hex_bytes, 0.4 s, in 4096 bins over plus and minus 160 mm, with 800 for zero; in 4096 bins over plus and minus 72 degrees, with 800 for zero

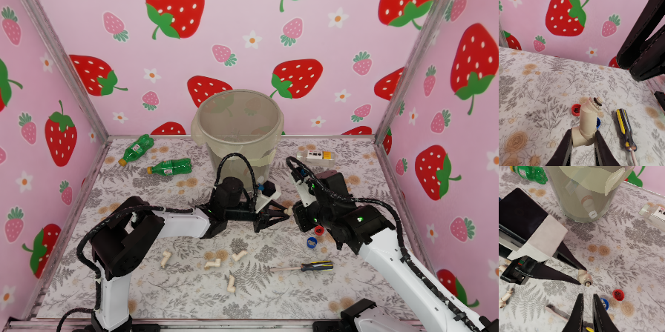R 124 662 414, -32 72 61, 88 -1 47, 12. L 91 738 438, 97 24 7, 10 -13 -99, 22. Camera 875, -1 76 64, 100 1 0

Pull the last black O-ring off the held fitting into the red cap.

7FF8037FC800800800E337F87FE809801806800DF7
